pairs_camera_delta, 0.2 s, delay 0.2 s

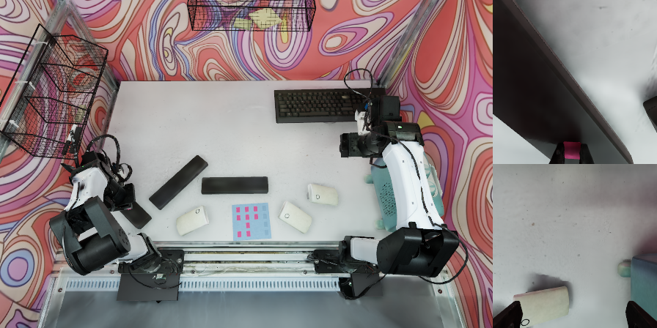R 326 -46 851, 1 7 100, 100 0 -1, 80. L -392 139 944, 2 47 88, 97 -23 10, 11. Camera 945, -1 -46 -89

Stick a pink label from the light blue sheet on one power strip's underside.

R: position x=+0 y=+0 z=+0 rotation rx=+0.1 ry=+0.0 rz=+0.0 grip=-1 | L: position x=+2 y=+5 z=+4 rotation rx=+0.0 ry=+0.0 rz=-0.1 grip=-11
